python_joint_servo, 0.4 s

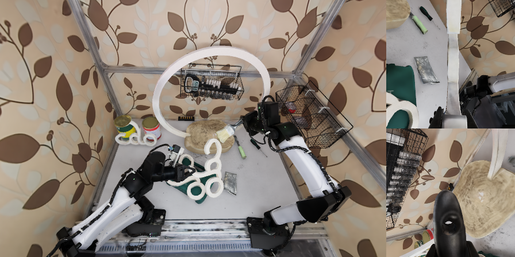R joints 24 84 94 -46 5 73, 388 -145 355, 77 26 -58, -41 -49 -77, 26. L joints -37 32 35 -25 29 -40, 147 92 258, 35 -88 -33, -48 -47 74, 17. Camera -176 90 909, 66 1 -75, 7 -100 4
right.servo_j([0.422, 1.461, 1.646, -0.804, 0.084, 1.281])
right.gripper.move(0.026)
left.servo_j([-0.643, 0.564, 0.606, -0.433, 0.515, -0.692])
left.gripper.move(0.017)

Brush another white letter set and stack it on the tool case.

right.servo_j([0.376, 1.407, 1.582, -0.805, 0.033, 1.225])
right.gripper.move(0.015)
left.servo_j([-0.523, 0.530, 0.552, -0.446, 0.749, -0.716])
left.gripper.move(0.000)
